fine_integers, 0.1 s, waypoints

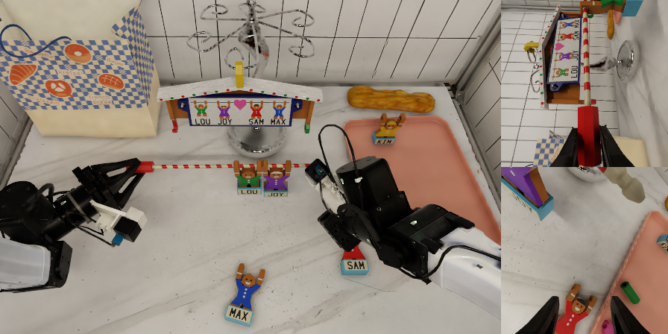R 315 -168 111, 60 10 -79, 56 -75 34, 52. L 374 207 154, 67 -74 0, -5 -4 -100, 20. Camera 4 5 714, 56 -1 -83, -1 -100 1
31491,-16754,11084,26571,10348,9493,5176,37432,20733,15381,-7515,17918,-18296,1959

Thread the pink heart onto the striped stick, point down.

30267,-18651,10032,26020,13923,7016,5302,37411,20715,15386,-7565,17966,-18283,0
